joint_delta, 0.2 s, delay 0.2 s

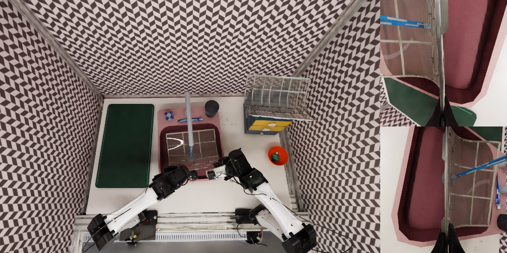R joints 30 68 51 -35 -20 -73, 246 -99 166, 31 58 -76, 86 17 48, 1. L joints -54 77 61 -55 -20 34, 219 106 151, 45 -5 -89, -89 -12 -44, 1. Camera 89 27 1150, 35 0 -94, -1 -100 0

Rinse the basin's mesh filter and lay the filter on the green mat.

R467347489347499492499 L380539595415475398499
